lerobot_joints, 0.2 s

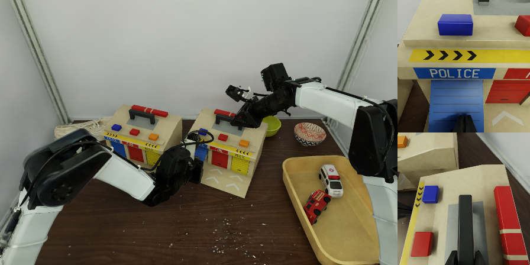R joints 21 128 115 -38 -33 -32, 502 -114 171, 31 68 -66, 91 -42 -1, 14. L joints -48 128 68 39 -20 -9, 426 12 69, 84 -41 -34, -43 -90 2, 0. Camera -177 16 669, 78 -1 -63, -1 -100 0
{"right_j1.pos": 20.6, "right_j2.pos": 127.8, "right_j3.pos": 114.7, "right_j4.pos": -37.9, "right_j5.pos": -32.8, "right_j6.pos": -32.3, "right_grip.pos": 16, "left_j1.pos": -48.2, "left_j2.pos": 127.8, "left_j3.pos": 67.8, "left_j4.pos": 39.2, "left_j5.pos": -20.5, "left_j6.pos": -8.9, "left_grip.pos": 0}

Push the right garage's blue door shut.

{"right_j1.pos": 20.4, "right_j2.pos": 127.7, "right_j3.pos": 114.7, "right_j4.pos": -37.9, "right_j5.pos": -32.7, "right_j6.pos": -32.1, "right_grip.pos": 0, "left_j1.pos": -48.2, "left_j2.pos": 127.5, "left_j3.pos": 67.9, "left_j4.pos": 39.2, "left_j5.pos": -20.6, "left_j6.pos": -8.1, "left_grip.pos": 0}
